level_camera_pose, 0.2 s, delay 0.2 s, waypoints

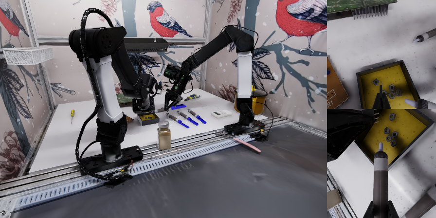R 18 314 805, -48 83 -28, 36 48 80, 18. L -98 327 815, -5 63 77, 100 -3 9, 3. Camera 390, 0 37 93, 100 0 0
R505579451452583472536548580018 L476582454495563577600497509003

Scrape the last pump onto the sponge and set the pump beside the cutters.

R504579451452583471536548580000 L475583453494565576600499508000
